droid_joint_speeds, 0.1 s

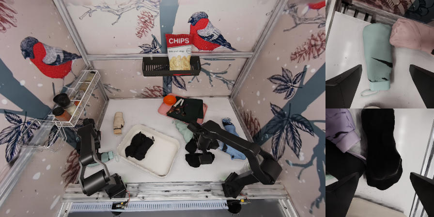R joints 39 86 65 -73 -3 125, 176 -151 107, -9 0 -100, -99 -6 9, 74. L joints 30 79 57 -62 -15 -76, 192 465 110, -3 29 -96, 96 29 6, 67. Camera -131 62 875, 65 0 -76, -1 -100 -1

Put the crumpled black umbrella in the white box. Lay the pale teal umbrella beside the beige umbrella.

[0.00, 0.03, -0.58, 0.61, 0.00, 0.00, 0.15, 0.39, 0.28, -0.39, 0.55, 0.24, 0.29, 0.12]
